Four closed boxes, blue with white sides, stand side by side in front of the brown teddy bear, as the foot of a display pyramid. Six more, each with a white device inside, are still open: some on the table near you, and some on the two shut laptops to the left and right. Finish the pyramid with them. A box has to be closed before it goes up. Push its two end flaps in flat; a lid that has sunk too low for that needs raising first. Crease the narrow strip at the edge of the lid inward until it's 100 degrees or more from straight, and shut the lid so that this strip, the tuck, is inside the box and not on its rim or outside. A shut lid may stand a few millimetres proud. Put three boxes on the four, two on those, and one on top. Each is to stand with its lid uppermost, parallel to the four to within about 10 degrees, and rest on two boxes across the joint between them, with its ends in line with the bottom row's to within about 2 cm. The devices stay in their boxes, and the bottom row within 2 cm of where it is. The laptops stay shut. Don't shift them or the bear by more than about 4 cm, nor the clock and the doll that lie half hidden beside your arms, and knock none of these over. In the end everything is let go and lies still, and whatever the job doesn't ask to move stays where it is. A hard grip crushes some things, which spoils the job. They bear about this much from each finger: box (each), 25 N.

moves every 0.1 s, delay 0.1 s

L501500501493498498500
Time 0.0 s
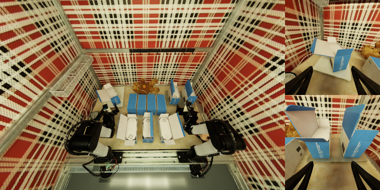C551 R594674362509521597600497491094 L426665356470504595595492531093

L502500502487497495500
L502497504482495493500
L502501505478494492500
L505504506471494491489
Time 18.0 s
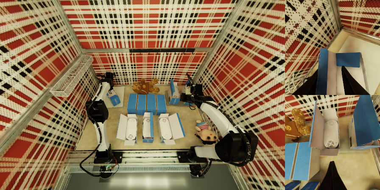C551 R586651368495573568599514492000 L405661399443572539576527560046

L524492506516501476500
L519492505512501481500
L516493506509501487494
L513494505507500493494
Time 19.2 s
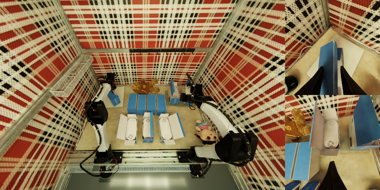C551 R586651368495573568599514492000 L415662402458575550578502562041

L503489501503501500500
L503490501503501500500
L503490501
L502490500
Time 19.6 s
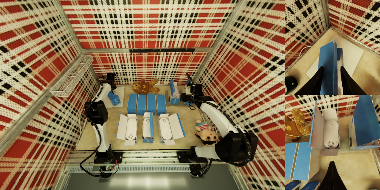C551 R586651368495573568599514492000 L415661402458575551578501562041

L502492500
L501496500
hold
L500503500
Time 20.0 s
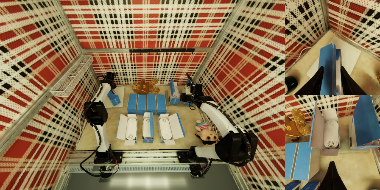C551 R586651368495573568599514492000 L416659402458574553579500562041

L500503500
L500503500
L500503500
L500503500
L500503500
L500503500
L500503500
L500502500
L507516503495501496489
L513529507490501492489
L514534508490501493478
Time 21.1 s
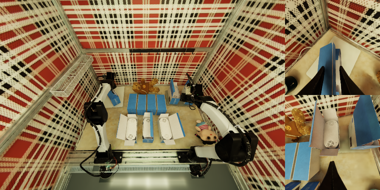C551 R586651368495573568599514492000 L417659403460575553579499561031

L511538504491501495484
L508535495493500497491
L505528495495500498500
L503530495496499499500
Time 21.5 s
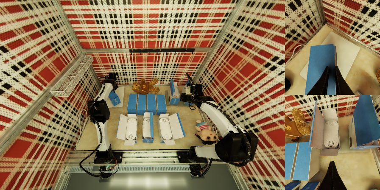C551 R586651368495573568599514492000 L420667405464579550580499560015

L501530495496499499500
L500526496497498500500
L500529495496499499500
L500513493495499499500
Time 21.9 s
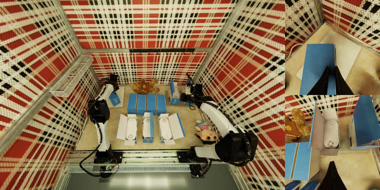C551 R586651368495573568599514492000 L420669406463577552580498560015

L500497490494500498500
L500482489493500498500
L500467489494500498500
L497472489496499498527
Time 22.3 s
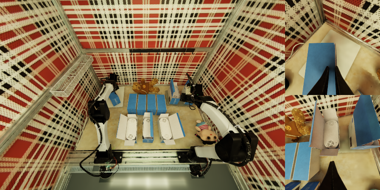C551 R586651368495573568599514492000 L421662405464578551580498560015

L494491485495499497527
L492512480493499496540
L491513479495499496527
L489508483498499496540
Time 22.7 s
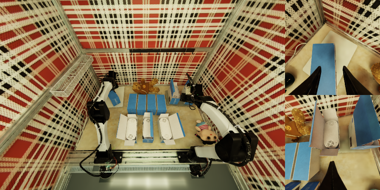C551 R586651368495573568599514492000 L421664401467582546580499559066

L489499491502499497527
L491495499505499498515
L493496501505499499500
L494498500504499499500
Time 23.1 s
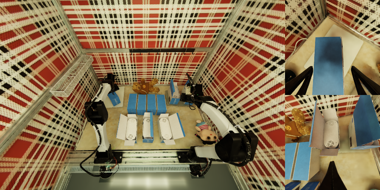C551 R586651368495573568599514492000 L420667398469584545580498560093

L493498500504499499500
L492497500504499499500
L492495500504499499500
L492494500503499499500
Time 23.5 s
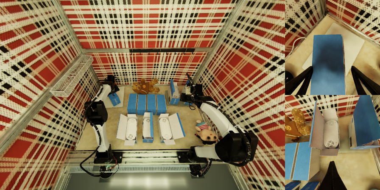C551 R586651368495573568599514492000 L420669397469583546580496560093

L493494500
L493495499
L494495499
L494495499
L494495499
L494495499
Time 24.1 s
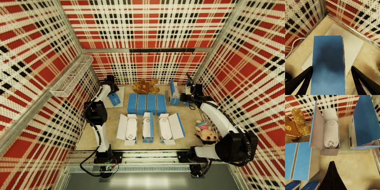C551 R586651368495573568599514492000 L419669398470583547580495560093

L496495499
L499495500
L501496500
L501498500
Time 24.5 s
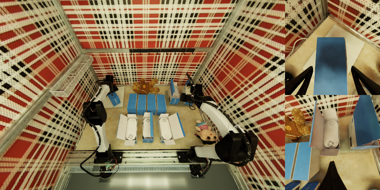C551 R586651368495573568599514492000 L417668397469583547579495561093

hold
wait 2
L500502500
L500503500
L500518501497500500500
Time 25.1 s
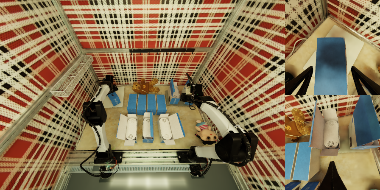C551 R586651368495573568599514492000 L417668397469583547579495560093

L500532501494500500500
L499530502494500500500
L500542501491500500500
L500553500489500500500
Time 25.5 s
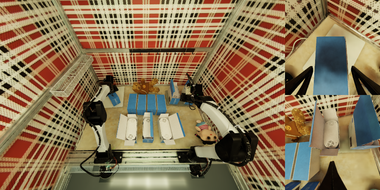C551 R586651368495573568599514492000 L417671397470583546580496560093

L500542500491500500495
L500526500495500500495
L500514500497500500493
L500510500498500500493
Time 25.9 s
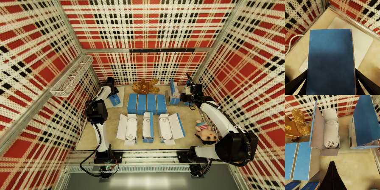C551 R586651368495573568599514492000 L417677397470586542580498560087

L500511497496500500493
L501512494495500500493
L502495490494500499493
L502477484493500499495
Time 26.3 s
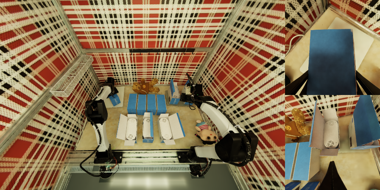C551 R586651368495573568599514492000 L417677397469586542580499561081

L502470481490501499495
L502466482489502500506
L501455491492505500500
L501451497494507500500
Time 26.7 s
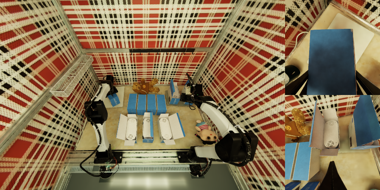C551 R586651368495573568599514492000 L418667392472589535581503559081

L501450500500507501500
L501452498505505502500
L501452495508504502500
L502440498513503502500
